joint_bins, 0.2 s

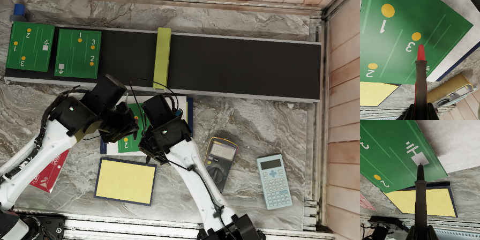R joints 34 107 84 -65 -24 58, 254 -52 114, -22 37 -90, -44 -87 -25, 12. L joints -35 116 97 -60 24 -75, 315 2 123, -8 -44 -90, 62 -72 30, 12. Camera 252 -144 981, 11 2 -99, 7 -100 -1

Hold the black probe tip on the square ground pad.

127 128 129 127 125 128 0 128 132 129 128 128 128 0
